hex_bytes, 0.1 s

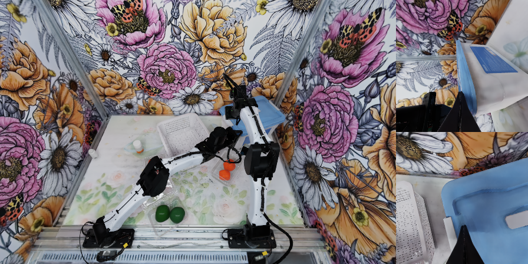R 191 666 687, -5 81 59, 100 0 9, 0. L 225 679 571, 79 12 60, -10 99 -7, 0. Camera 867, 1 76 64, 100 -1 0

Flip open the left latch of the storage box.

80E8007FD800810800FFF7FE7F7800800800800FFF
